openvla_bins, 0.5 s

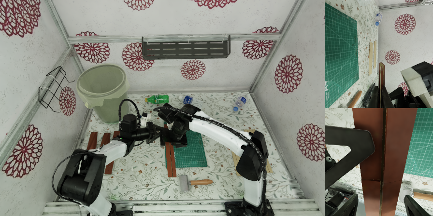R 33 173 780, -24 64 73, 97 10 23, 70. L 7 111 823, 92 -10 38, 24 -64 -73, 4. Camera 878, -2 -64 -77

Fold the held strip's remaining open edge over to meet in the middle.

128 128 128 128 128 128 190 128 128 128 128 128 128 0
